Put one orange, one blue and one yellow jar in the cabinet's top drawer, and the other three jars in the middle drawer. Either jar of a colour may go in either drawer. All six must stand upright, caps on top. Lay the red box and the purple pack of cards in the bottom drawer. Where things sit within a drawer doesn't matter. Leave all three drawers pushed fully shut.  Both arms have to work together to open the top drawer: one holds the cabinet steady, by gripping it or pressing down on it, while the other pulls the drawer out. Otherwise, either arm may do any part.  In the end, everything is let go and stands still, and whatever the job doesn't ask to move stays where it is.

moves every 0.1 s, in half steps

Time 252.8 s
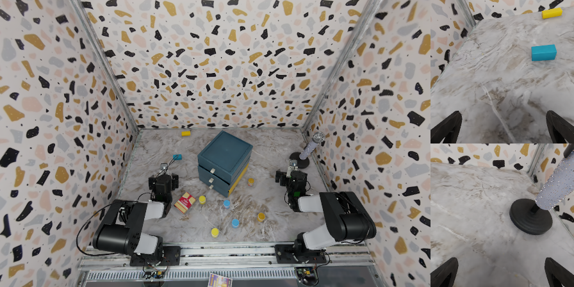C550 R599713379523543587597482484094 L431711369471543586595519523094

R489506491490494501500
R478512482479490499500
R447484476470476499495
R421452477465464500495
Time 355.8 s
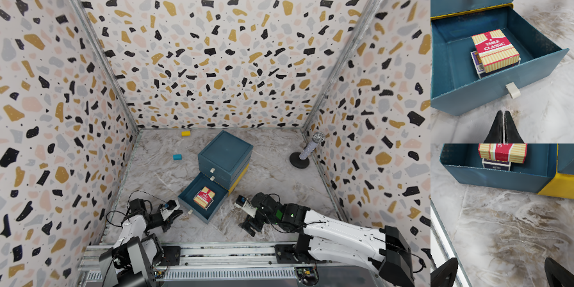C550 R530708316451583525546500589094 L462715324579546542549496413005

L503500530497492498500
L506500536500492500500
L508502537502492501500
L508504537503492502500
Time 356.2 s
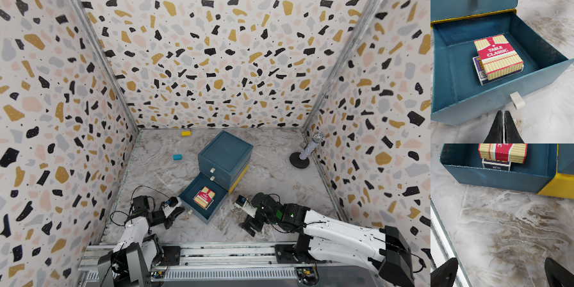C550 R530708316451583525546500589094 L465715327579544542549494413005

L509504540504494505500
L508504542506494506500
L507504544507492504500
L507504544507492504500
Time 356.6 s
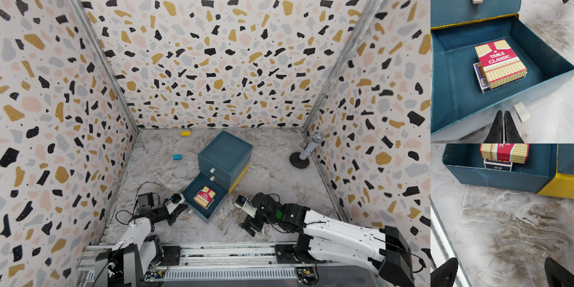C550 R530708316451583525546500589094 L468715331580544541548494413005

L509502545508492502500
L508498549512492503500
L510496550512492503500
L512496551515492502500
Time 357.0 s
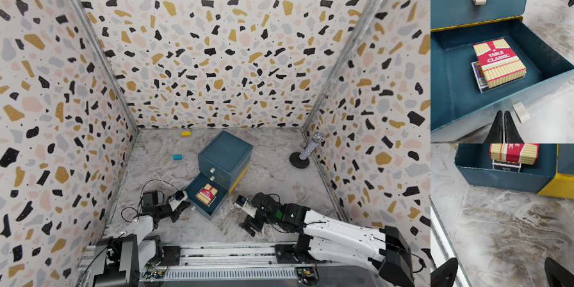C550 R530708316451583525546500589094 L471716334581543541548492413005

L512494551515492502500
L511494553516492500500
L511490553518492501500
L511490555518492501500
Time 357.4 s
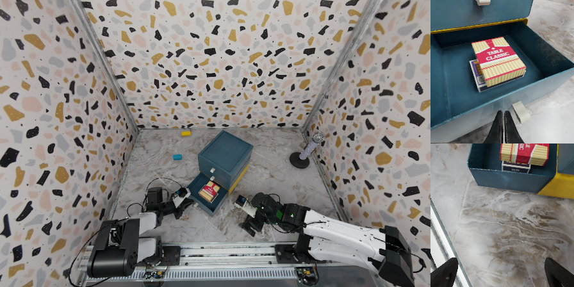C550 R530708316451583525546500589094 L474717338582541540548490413005

L513486556521492501500
L516484563522492499500
L520478572523490497500
L523474579524490495500
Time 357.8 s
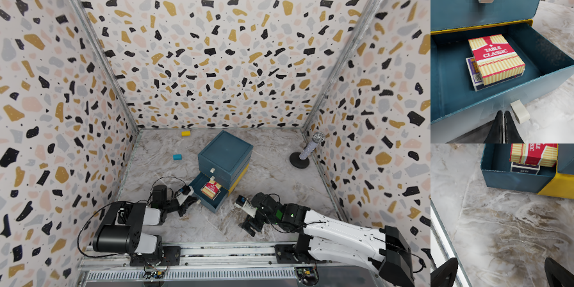C550 R530708316451583525546500589094 L478719342583540539547489412005

L525470584526490495500
L527470588526490495500
L531472590527488493500
L538474597526488492500
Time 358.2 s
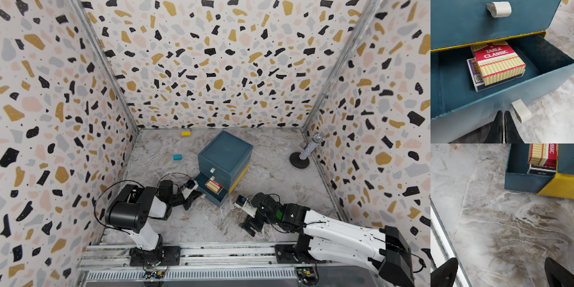C550 R530708316451583525546500589094 L484719350584536540546489412005

L544476603527488490500
L539476595524490491500
L533476582523490493500
L524478565522490494500
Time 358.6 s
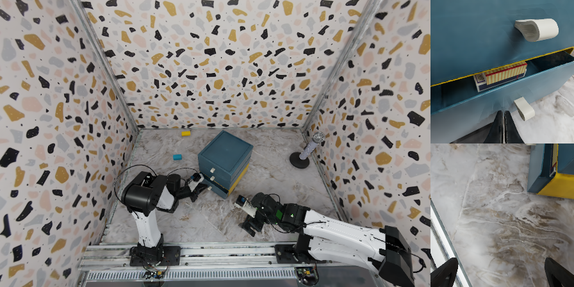C550 R530708316451583525546500589094 L491720360585532541546490412005

L522482557519492495500
L515484546518492497500
L506482536517492498500
L501482526514492499500
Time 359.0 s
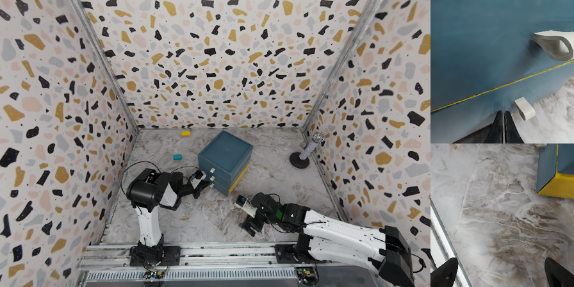C550 R530708316451583525546500589094 L493720364586530542546491412004

L500484523514492499500
L500484523514492499500
L500484523514492499500
L499484521513494501500
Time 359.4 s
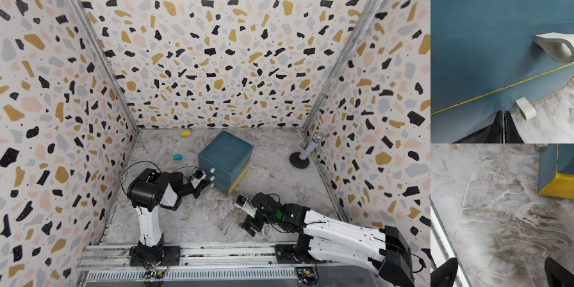C550 R530708316451583525546500589094 L493719364585529543547492412004

L499486518512494500500
L494484503512498500500
L487482490512500500500
L470482464507500500507
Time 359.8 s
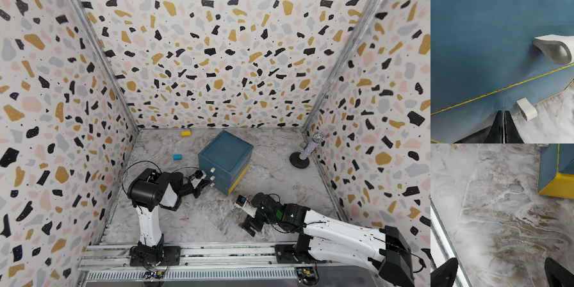C550 R530708316451583525546500589094 L493719364585528545548495413005

L457482440504502500507
L457478440500502500526
L471474451498504499522
L485476459496508500533
